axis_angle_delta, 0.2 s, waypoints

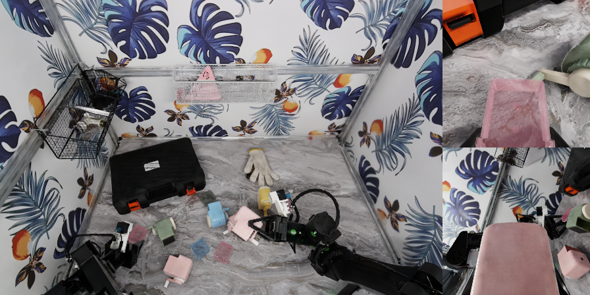R 194 -36 226, 18 98 8, 35 1 -94, 54. L 235 364 17, 77 -26 -58, -31 -95 2, 54. Camera -96 56 872, 67 -1 -74, -2 -100 0

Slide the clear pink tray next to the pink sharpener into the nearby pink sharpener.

right position: 0.0 0.0 0.0; rotation: -0.14 0.77 0.62 0.1; gripper: 1.3
left position: 0.0 0.1 0.4; rotation: 0.07 -0.93 0.35 0.2; gripper: 1.3
